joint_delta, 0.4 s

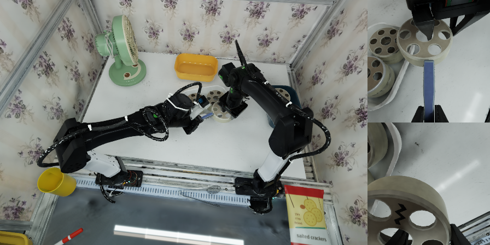R joints 26 101 90 -81 1 70, 273 -159 154, -1 -1 -100, -68 -74 1, 42. L joints -58 77 56 -18 2 0, 218 -31 188, 42 -65 -64, -84 -54 0, 10. Camera -196 8 894, 49 3 -87, 7 -100 0

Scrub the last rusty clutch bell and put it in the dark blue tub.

R500500500500500500458 L502494499500503499490
